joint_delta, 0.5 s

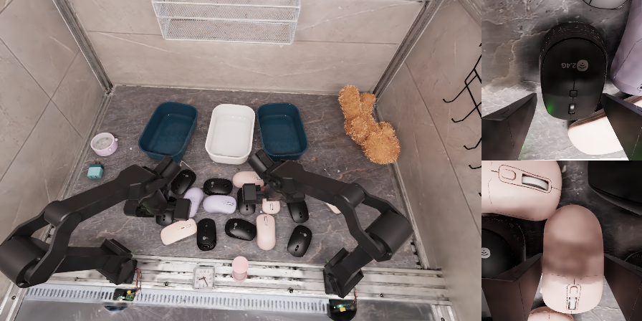R joints 41 94 54 -39 7 34, 244 -119 20, 21 3 -98, 10 -99 -1, 57. L joints -28 75 39 -53 0 -26, 163 217 23, 0 0 -100, -4 -100 0, 68. Camera -111 -24 821, 52 1 -85, 4 -100 2

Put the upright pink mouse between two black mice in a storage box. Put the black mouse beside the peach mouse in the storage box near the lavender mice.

R500484523460500500483 L503502501498502503472
